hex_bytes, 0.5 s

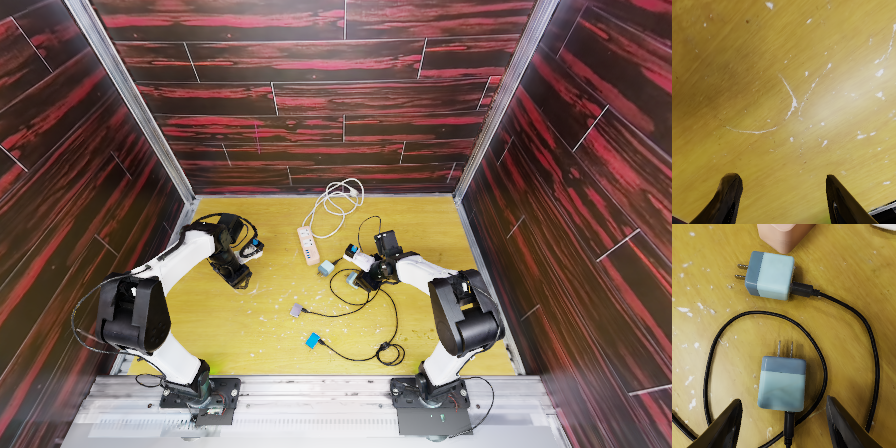R 73 833 456, -49 82 29, 52 1 85, 61. L -311 791 420, 1 100 1, 77 0 -63, 61. Camera 891, -1 78 63, 100 1 0

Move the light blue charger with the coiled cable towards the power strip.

7D680B8E27BE7F28645C6800800800800800800579
